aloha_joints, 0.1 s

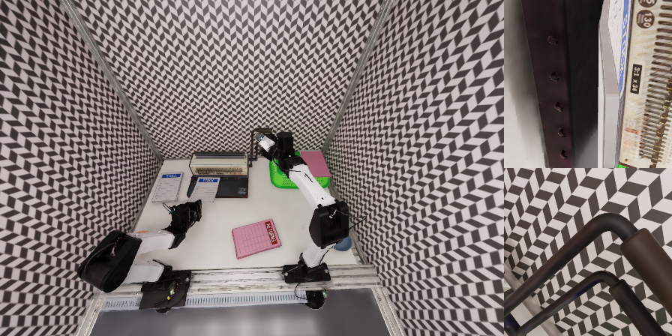R joints 14 96 88 -10 -9 -42, 506 -155 334, 88 37 -31, 48 -64 60, 55. L joints -23 79 15 41 -10 -97, 335 198 90, 90 -19 -39, 40 -2 92, 2. Camera -126 -61 883, 65 -3 -76, -5 -100 0
[-0.400, 1.377, 0.261, 0.715, -0.181, -1.698, 0.03, 0.241, 1.667, 1.535, -0.171, -0.151, -0.730, 0.61]

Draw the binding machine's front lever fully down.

[-0.396, 1.382, 0.256, 0.722, -0.163, -1.698, 0.00, 0.199, 1.885, 1.867, -0.303, -0.232, -1.354, 0.61]
